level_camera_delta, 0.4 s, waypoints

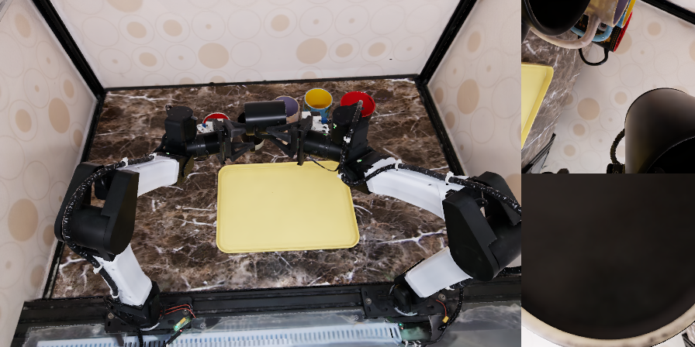R 17 608 466, -90 15 40, 3 95 -31, 15. L -38 667 500, 92 19 34, 3 -91 42, 45. Camera 837, -1 86 51, 100 2 0

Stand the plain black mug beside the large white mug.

R500502500500500499485 L503490513505497499501
